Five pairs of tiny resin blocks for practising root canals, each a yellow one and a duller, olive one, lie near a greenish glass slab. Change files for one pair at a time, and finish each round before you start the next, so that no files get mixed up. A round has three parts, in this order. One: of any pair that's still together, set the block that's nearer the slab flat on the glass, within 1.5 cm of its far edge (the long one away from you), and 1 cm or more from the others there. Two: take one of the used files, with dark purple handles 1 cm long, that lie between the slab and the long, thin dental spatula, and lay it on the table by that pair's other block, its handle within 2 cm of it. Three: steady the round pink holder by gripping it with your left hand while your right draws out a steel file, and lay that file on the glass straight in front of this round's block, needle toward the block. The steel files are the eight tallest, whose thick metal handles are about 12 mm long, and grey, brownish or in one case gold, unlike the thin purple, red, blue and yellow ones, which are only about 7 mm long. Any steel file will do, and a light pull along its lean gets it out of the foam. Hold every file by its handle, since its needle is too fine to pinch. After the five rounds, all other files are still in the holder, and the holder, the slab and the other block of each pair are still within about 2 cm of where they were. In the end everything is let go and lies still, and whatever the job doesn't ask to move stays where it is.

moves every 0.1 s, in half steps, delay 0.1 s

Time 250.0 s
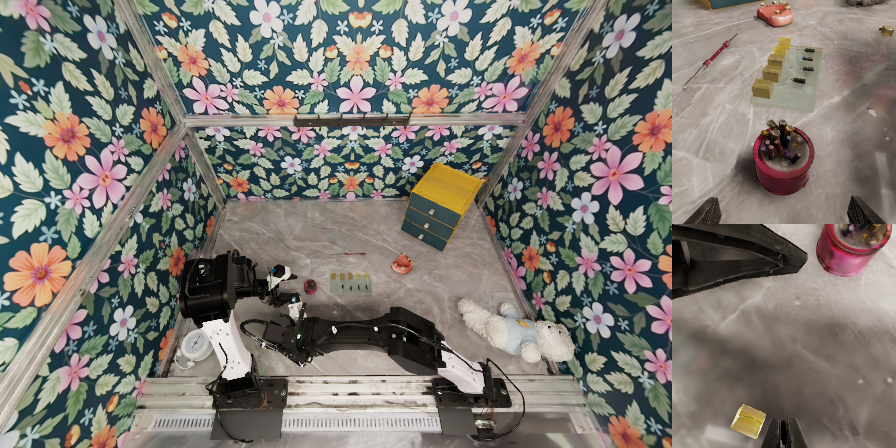C551 R472718325488581557597498523004 L467716356592535520521499402070

R501512497 L514508506
R501520497 L526514509
R501528496 L533516511
R503528495 L520510517
R504530494 L515506520
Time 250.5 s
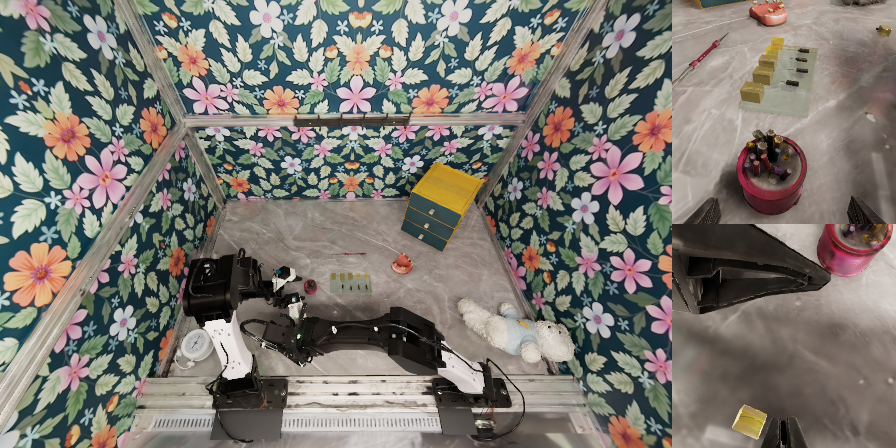C551 R472718325488581557597498523004 L472718356592535518520498402070

R507534496 L513506521
R507536496 L517508513
R505534496 L515506514
R504536494 L513506515
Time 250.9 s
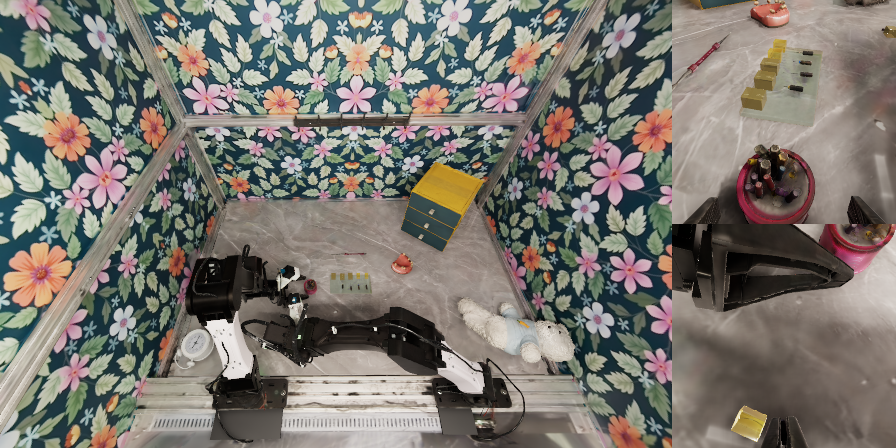C551 R472719325488581557597499523003 L475719357592535519520499402070

R505536496 L514506517
R507538496 L513508515
R507538496 L508506512
R509536495 L501506510
